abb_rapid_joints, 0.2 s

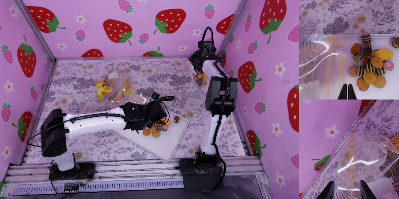R joints -4 120 96 -19 -6 50, 577 -344 151, 74 1 -67, -54 -59 -60, 39. L joints -70 100 82 -48 -33 -31, 219 -49 170, 63 -14 -77, -46 -86 -22, 2. Camera -182 -36 913, 54 -4 -84, -4 -100 2
T_ROB_R: MoveAbsJ [-4.5,120.0,95.9,-18.6,-5.5,50.0], vmax, fine, tool0;
T_ROB_R: g_MoveTo 38.6;
T_ROB_L: MoveAbsJ [-70.3,100.3,81.7,-47.8,-33.2,-31.0], vmax, fine, tool0;
T_ROB_L: g_MoveTo 2.2;

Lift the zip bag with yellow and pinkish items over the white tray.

T_ROB_R: MoveAbsJ [-4.0,122.0,96.7,-17.4,-5.2,50.1], vmax, fine, tool0;
T_ROB_R: g_MoveTo 37.3;
T_ROB_L: MoveAbsJ [-66.5,91.8,74.6,-44.8,-25.7,-29.9], vmax, fine, tool0;
T_ROB_L: g_MoveTo 0.0;
